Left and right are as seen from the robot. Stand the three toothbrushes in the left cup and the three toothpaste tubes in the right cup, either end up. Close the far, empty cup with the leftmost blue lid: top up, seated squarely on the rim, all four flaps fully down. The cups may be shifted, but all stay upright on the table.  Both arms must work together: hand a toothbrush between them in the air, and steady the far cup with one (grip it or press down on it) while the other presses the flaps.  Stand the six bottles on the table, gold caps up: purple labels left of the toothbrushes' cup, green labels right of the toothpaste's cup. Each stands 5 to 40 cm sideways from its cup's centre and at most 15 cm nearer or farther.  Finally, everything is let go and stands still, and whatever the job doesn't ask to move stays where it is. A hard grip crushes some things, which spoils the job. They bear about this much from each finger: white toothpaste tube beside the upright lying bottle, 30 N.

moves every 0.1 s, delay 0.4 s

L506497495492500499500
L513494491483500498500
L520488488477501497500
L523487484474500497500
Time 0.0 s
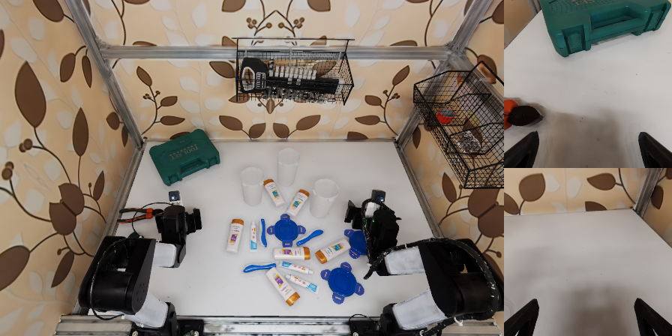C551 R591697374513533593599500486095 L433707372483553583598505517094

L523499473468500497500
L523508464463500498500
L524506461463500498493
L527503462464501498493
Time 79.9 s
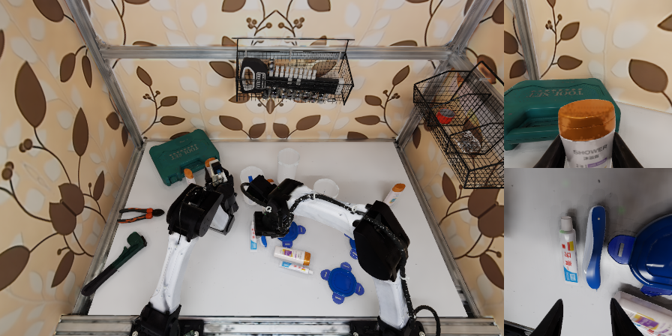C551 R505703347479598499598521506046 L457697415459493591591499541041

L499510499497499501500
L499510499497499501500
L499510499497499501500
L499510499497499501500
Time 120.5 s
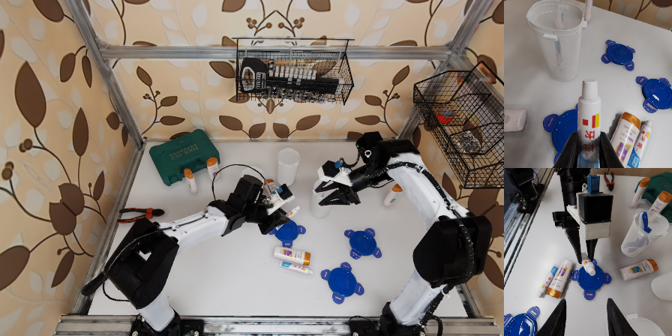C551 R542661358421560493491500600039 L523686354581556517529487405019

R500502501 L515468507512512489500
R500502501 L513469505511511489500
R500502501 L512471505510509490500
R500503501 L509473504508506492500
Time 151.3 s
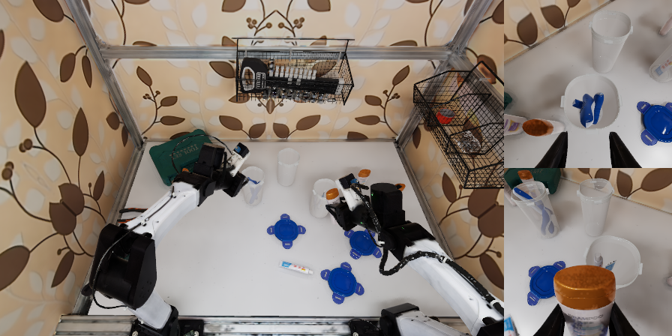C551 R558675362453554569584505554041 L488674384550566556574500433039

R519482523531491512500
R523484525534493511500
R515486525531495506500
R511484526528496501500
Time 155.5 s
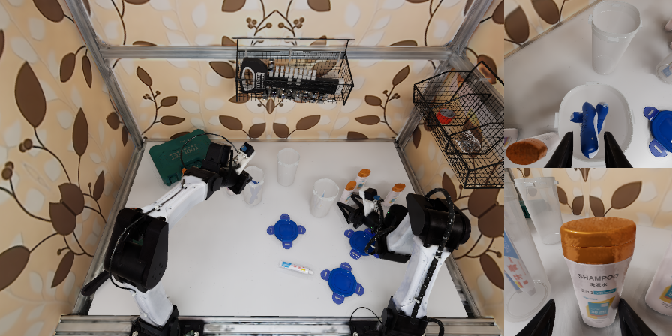C551 R580707384443516580582507557062 L492681389551568553573499431029

R505469494512497497500 L501502499
R505470493511497496500 L501502499
R505470493511497496500
R504469494512497496500
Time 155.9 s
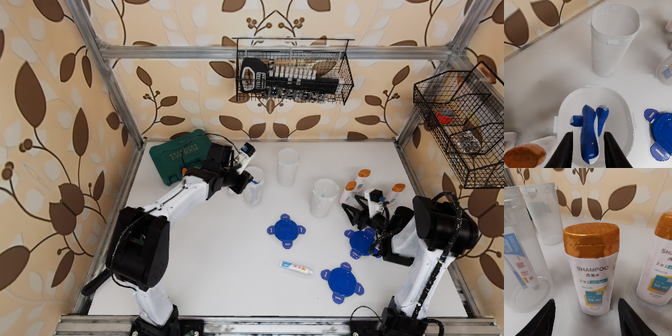C551 R582705382443515581582508556062 L493681390552567553572499431029

R503471497512497496500
R501474499511497496500
R500474500511498496500
R501474500511498496500
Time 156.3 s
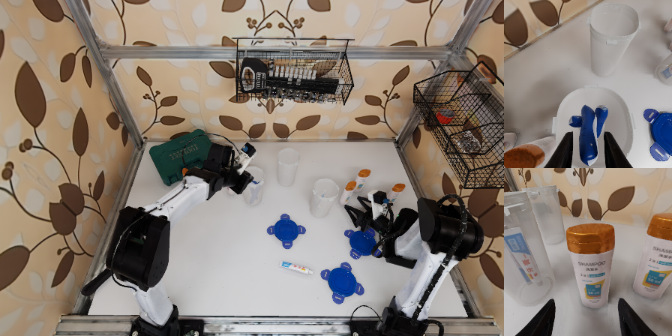C551 R584704380443515581582508556062 L493681390552567553572499431029

R501473500512498496500
R501476501511498496500
R500484501508499497500
R500492500504499499500
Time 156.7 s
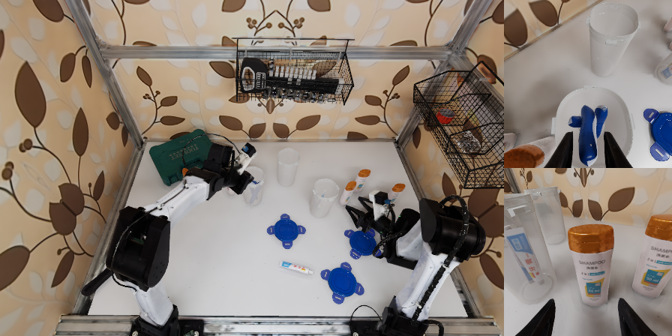C551 R584703379443515580582508557062 L493681390552567553572499431029

R500497500
hold
hold
hold
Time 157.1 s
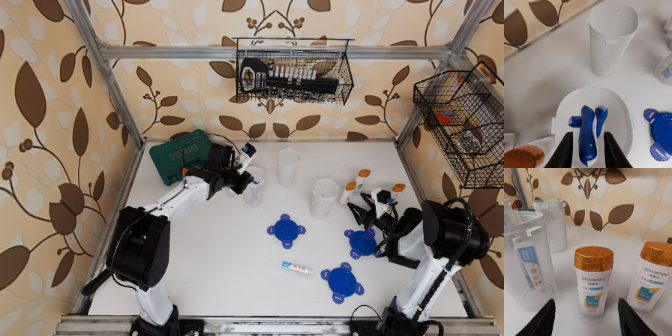C551 R584697379442509581581501559062 L493681390552567553572499431029

hold
hold
hold
L500501500500500501494
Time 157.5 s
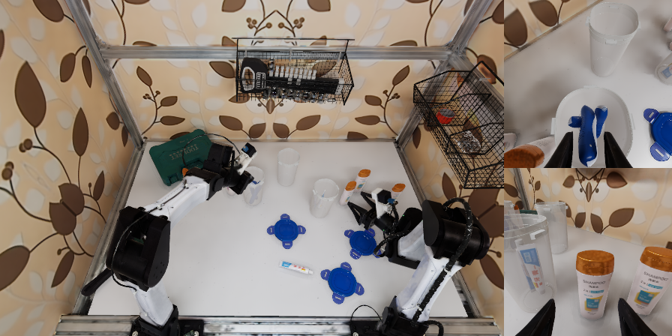C551 R584696379441508580581499559062 L493681390552567553572499431029

L500501500500500500494
L500501500500499500488
L499501500500499500488
L499501500500499500489
L499501500500500500494
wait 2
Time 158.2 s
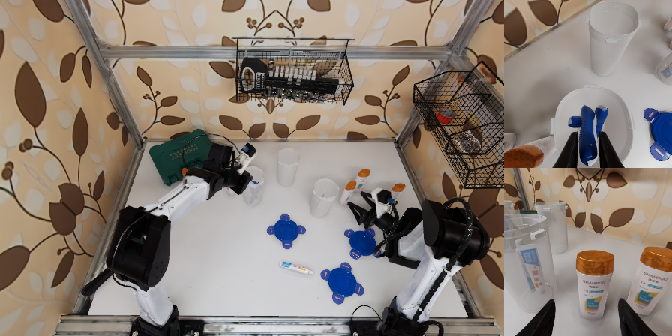C551 R584696379441508580581499559062 L493681390552568553572499430017

L499495500497499504500
L499488500494499508500
L499482500491499511500
L499479499490499512500
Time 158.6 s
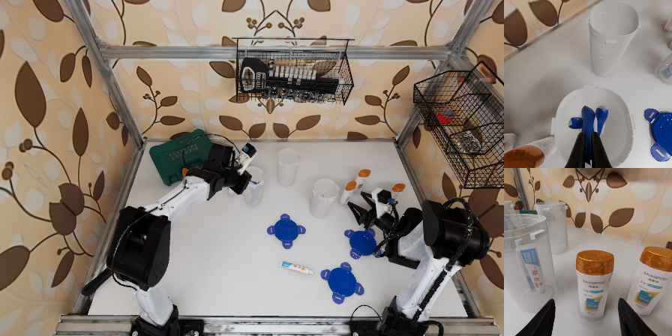C551 R584696379441508580581499559062 L493681390552567553572499431006

L496486496488499513500
L495496493486499514500
L492505488484499516500
L490508485482499517500
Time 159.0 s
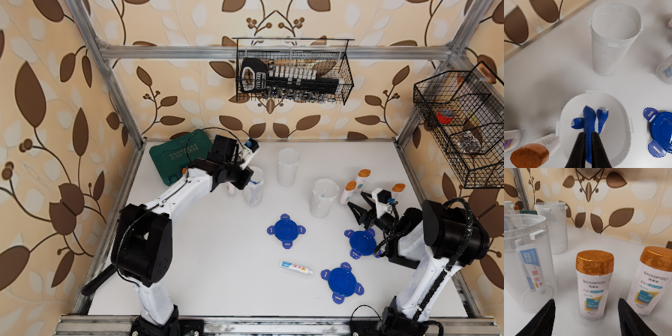C551 R584696379441508580581500559062 L494677391547573550573500431006

L490505485483500516500
L491501488484500515500
L492501489486500515500
L493501489486500514500
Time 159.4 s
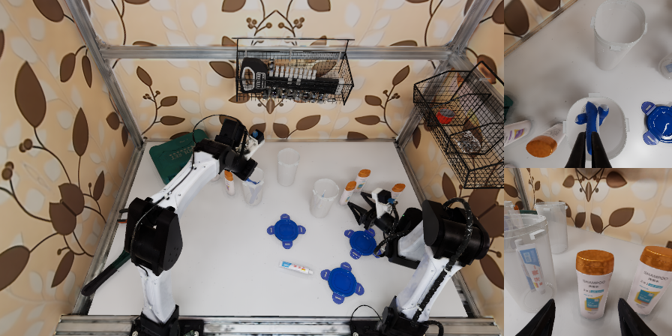C551 R584696379441508580581500559062 L494674392537583542573502432006

L495510490488499513500
L496516492491499511500
L495515491493499509500
L496513495495499507500
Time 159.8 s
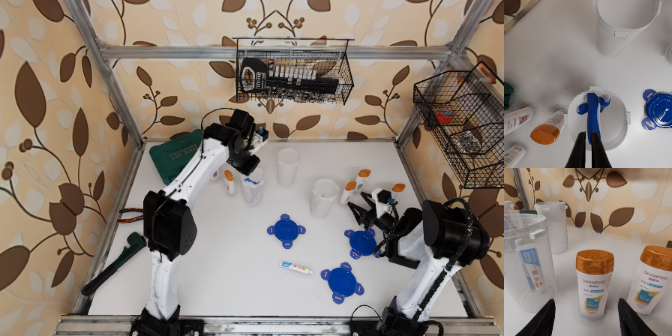C551 R584697379441508580581500559062 L494673393526591532574503432006

L498509499497498505500
L500508501498498504500
L500506499498499503500
L500506499499499503500
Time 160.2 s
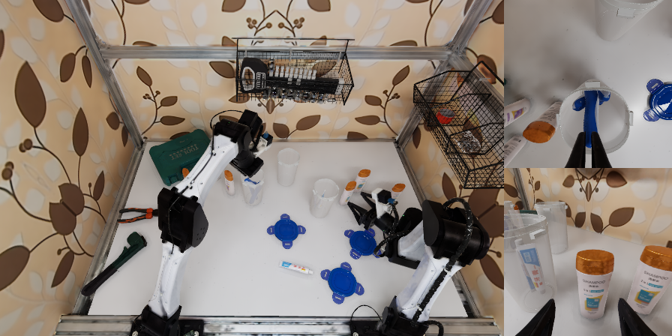C551 R584697379441508580581500559062 L494678391517596523573504432006

L500505499499499503500
L500506500499498503500
L501509500498498503500
L501508500498498503500
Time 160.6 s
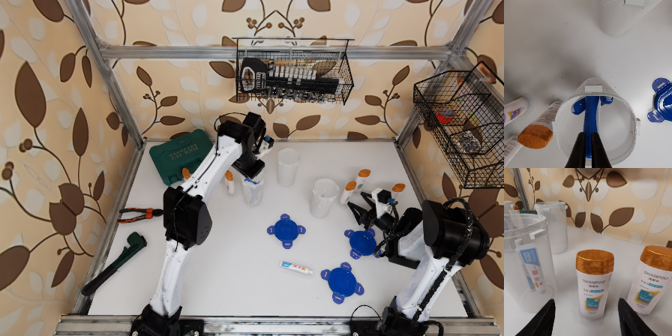C551 R584697379441508580581500559062 L494681391513597521573505432006

L500504499
hold
L498497498
L498497499
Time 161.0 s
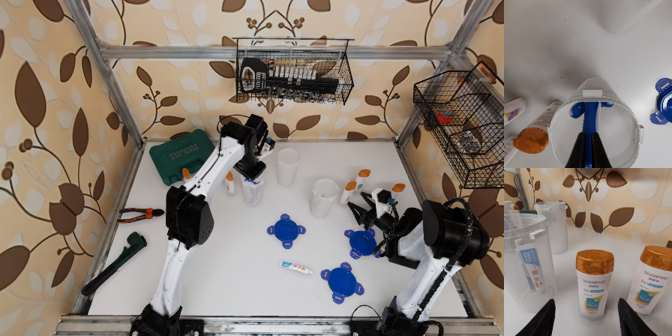C551 R584697379441508580581500559062 L495684392511597520573506432006

L498497499
L499497499
hold
hold
hold
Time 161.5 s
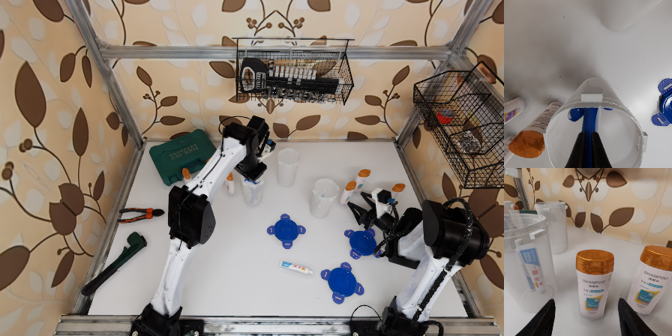C551 R584697379441508580581500559062 L495685392509598520573507433006

hold
hold
hold
hold
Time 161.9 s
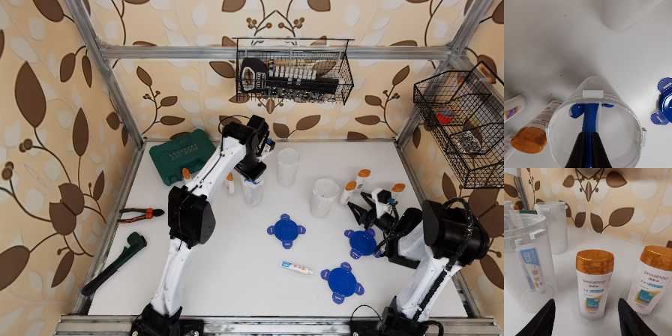C551 R584697379441508580581500559062 L495684391509598520574507433006

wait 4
L498491497499502495495
L496483494498504490495
L494479492498504491500
L491476489499503493500
L491475489502502494500
L492478487502502495504
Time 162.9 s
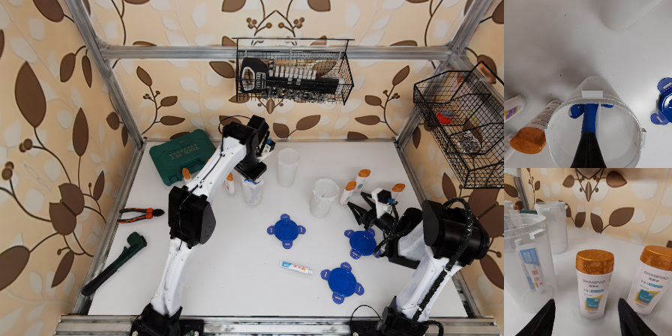C551 R584697379441509580581500559062 L495684391509598519574506433000

L493482488502502496500
L495485495503501496500
L496487497503501496500
L497486499503501496500
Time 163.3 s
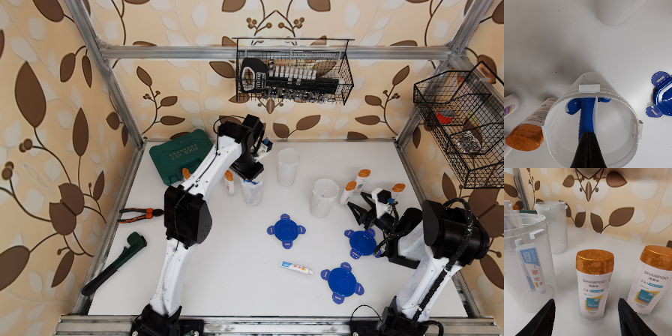C551 R584697379441509580581500559062 L493684389513598515573501432000

L498485499503501496500
L498483499503501496500
L498483498503501496500
L497485498503501497500
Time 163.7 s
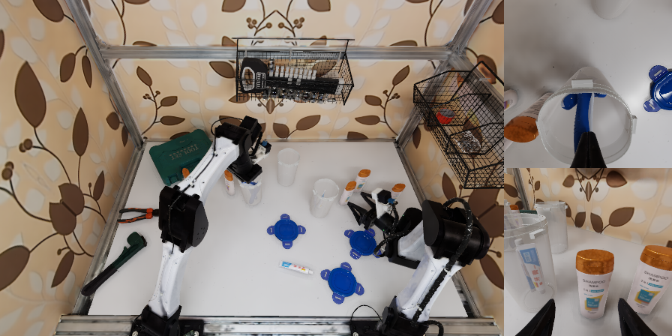C551 R584697379441509580581500559062 L492684387514598515573500431000

L499489499
L501496500
L502503500
L502504500
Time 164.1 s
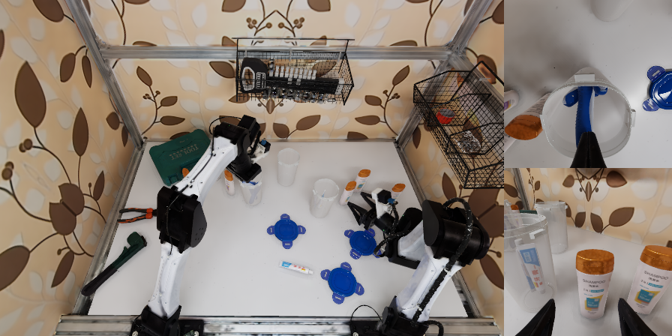C551 R584697379441509580581500559062 L492681387516597516572500431000

L501504501
L501504500
L501504500
L501504500
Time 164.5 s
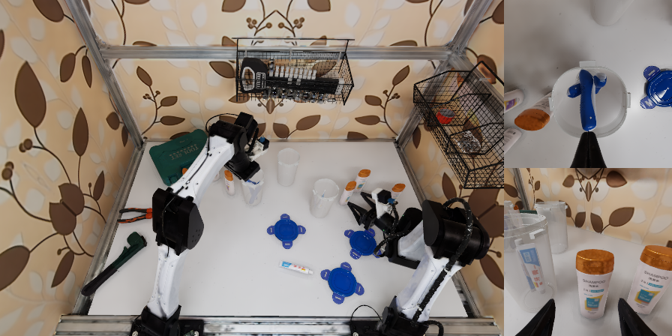C551 R584697379441509580581500559062 L491678387518597518572500431000

L500504500
L500504500
L500504500
L500504500
L500504500
L500503500
L500503500
L500503500
L499503500
L499503500
L500502500
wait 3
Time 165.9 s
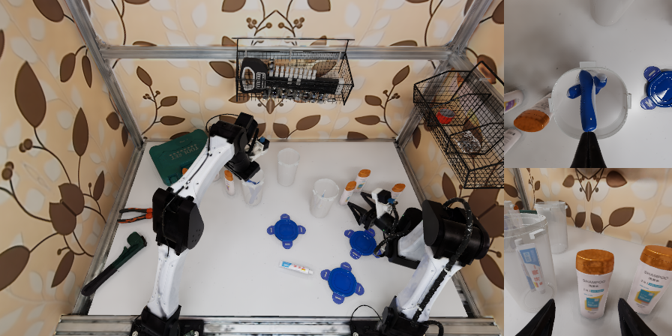C551 R584697379441509580581500559062 L491679387517597518572500431000

hold
hold
L500501501
L501504501
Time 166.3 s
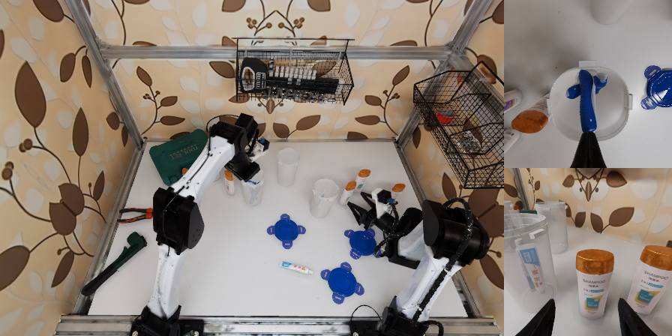C551 R584697379441509580581500559062 L491680387517597517572500431000

L502506502
L502508502
L503508503
L503509504
L503508503
L503508504
L504511504
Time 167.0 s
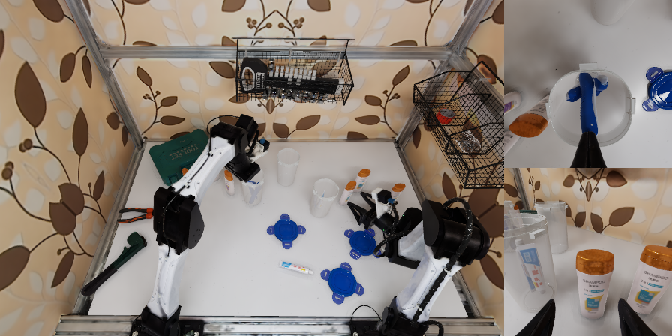C551 R584697379441509580581500559062 L492681387517597518572500431000

L504511504
L504511503
L505509503
L504508501
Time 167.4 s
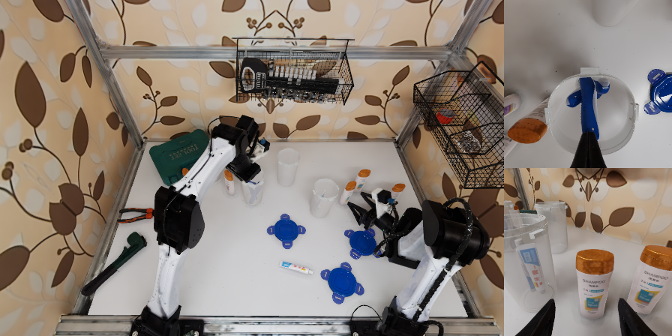C551 R584697379441509580581500559062 L492682388518597518572500431000

L504509501
L505508502
L504508501
L504508501
